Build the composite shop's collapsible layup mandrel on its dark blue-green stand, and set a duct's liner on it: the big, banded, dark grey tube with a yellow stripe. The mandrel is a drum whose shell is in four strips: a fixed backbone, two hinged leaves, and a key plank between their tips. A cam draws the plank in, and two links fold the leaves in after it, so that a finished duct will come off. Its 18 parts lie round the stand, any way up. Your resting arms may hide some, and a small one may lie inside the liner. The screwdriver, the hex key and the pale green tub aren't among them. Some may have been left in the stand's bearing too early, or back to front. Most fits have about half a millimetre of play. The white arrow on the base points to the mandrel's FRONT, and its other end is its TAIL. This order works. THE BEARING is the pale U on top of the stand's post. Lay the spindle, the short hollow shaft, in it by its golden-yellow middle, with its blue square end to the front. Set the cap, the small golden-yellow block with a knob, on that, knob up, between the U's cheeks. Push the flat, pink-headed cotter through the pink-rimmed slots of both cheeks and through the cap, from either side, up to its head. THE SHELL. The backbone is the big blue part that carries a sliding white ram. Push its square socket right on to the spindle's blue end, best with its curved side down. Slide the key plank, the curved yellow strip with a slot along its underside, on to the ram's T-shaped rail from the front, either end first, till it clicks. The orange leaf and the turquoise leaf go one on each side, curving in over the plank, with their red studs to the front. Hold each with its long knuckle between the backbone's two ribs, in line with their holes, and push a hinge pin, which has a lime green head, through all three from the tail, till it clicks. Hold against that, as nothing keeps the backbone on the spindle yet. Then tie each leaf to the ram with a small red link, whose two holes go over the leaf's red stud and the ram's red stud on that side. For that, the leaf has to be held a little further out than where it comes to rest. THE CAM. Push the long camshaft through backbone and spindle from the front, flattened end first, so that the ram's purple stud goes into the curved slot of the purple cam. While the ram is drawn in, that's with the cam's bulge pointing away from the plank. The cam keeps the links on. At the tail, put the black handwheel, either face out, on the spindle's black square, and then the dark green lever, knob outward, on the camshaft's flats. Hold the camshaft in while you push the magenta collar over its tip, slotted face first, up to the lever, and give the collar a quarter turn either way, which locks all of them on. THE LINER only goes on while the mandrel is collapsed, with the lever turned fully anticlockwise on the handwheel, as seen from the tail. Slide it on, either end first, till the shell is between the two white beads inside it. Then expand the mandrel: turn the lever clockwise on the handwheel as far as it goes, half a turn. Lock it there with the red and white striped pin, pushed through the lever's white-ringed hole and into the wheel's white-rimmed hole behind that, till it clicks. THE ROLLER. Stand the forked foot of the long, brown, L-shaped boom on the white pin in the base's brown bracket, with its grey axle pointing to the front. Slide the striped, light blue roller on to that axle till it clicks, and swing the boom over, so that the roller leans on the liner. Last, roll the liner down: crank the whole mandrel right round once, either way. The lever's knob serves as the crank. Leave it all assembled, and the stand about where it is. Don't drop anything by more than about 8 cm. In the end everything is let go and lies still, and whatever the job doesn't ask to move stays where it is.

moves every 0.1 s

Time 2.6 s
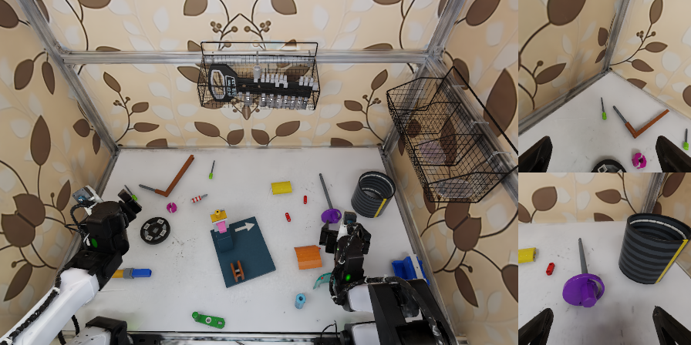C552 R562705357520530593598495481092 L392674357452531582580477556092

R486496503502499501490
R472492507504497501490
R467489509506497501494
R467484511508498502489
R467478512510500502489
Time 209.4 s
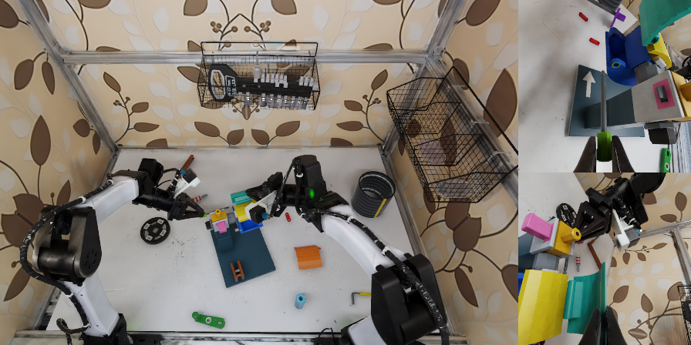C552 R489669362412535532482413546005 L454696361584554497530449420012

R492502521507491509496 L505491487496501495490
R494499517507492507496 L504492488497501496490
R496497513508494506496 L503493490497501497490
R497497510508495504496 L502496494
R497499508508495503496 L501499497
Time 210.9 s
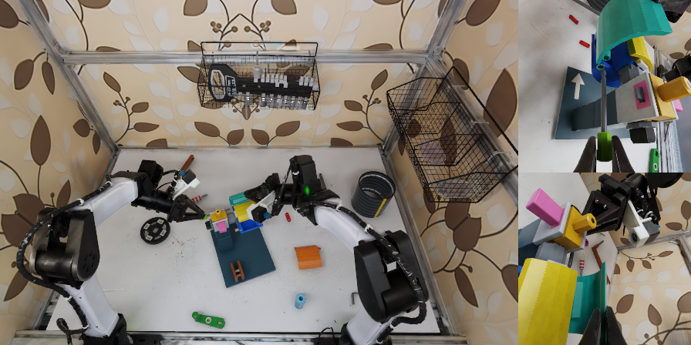C552 R488676366409534524479413544005 L455694357586550494527445421012

R499498505504498502496
R499497505504498502496
R500496504504499502496
R500496503503499501496
R499496501
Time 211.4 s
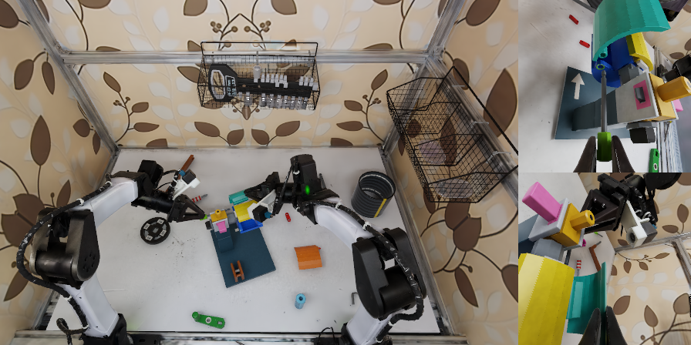C552 R488676367408532524480411541005 L455694357586550494527445421012

R499498501
hold
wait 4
R501503500
R502505500497500499496
R502505502497500499496
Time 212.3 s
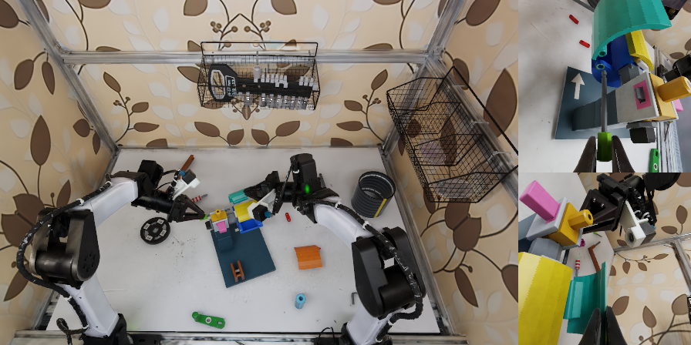C552 R487676367408531524480411540005 L455694357586550494527445421012

R503505503497500499496
R503504501
R502504499
R501504498
R501504497
R501505497
R501505497
R501506496
R501506496
R501506496
R501507495
R500507495
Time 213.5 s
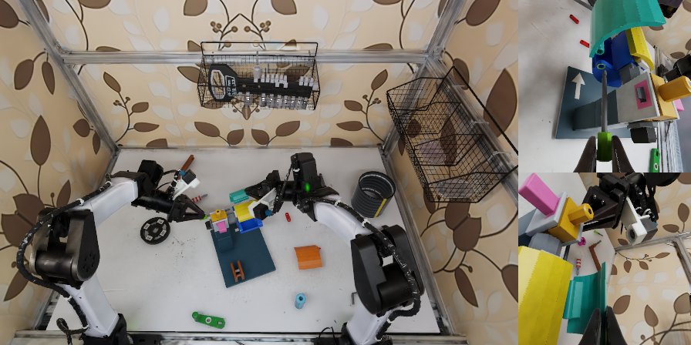C552 R488677368408532524480411541005 L455694357586551494527445421012

R500507494
R499505495
R499503497499501501496
R500502497
R501502497499502503496
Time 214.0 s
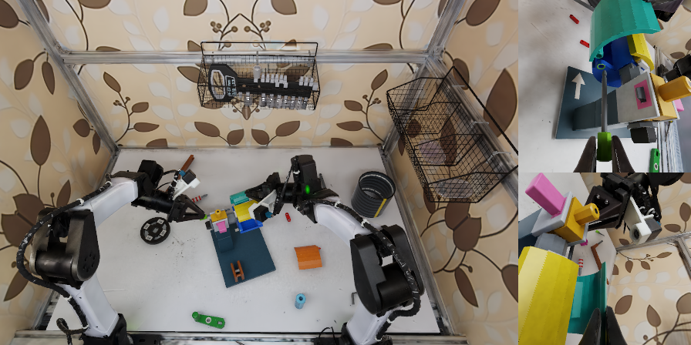C552 R488678368408532524480411542005 L455694357586551494527445421012

R502502498498503503496
R503500498498503504496
R502498498499503504496
R502497498499502504496
R503499496499502503496
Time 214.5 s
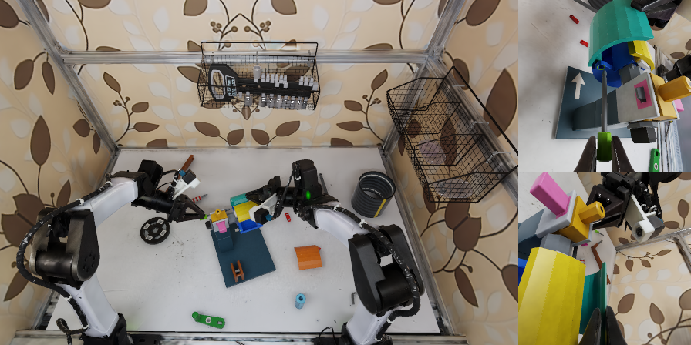C552 R488680367408530525484412544005 L455694357586551494527445421012

R503500495498502502496
R503499495
R502499496
R502499496
R502499496
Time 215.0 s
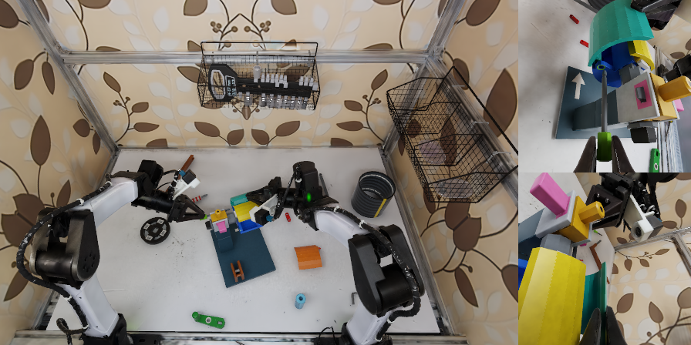C552 R489681367408528526485411544005 L455694357586551494527445421012

R502499496
R502499496
R501499498
hold
hold
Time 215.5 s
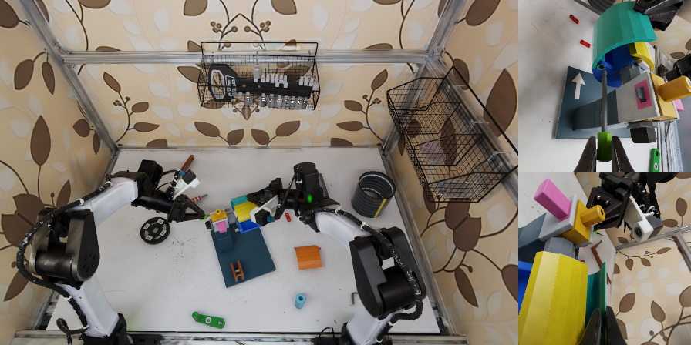C552 R489681366408529526485412546005 L455694357586551494527445421012

hold
L500500500498499500490
L501500500495498500490
R499499500500499500496 L501500500495498500490
R499499500 L501500500496498500490
R499498501 L501500501497498500490
R499498501 L502500501497499500490
R499498501 L502500501
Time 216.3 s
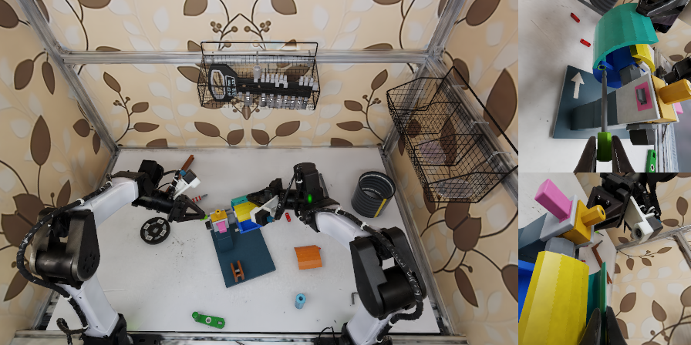C552 R489681366408529526485413546005 L456694357586551494528443423012

R499498501 L502500501
R499498501 L501500502
R499499500 L501500502
R499499500 L501500503
L502500503
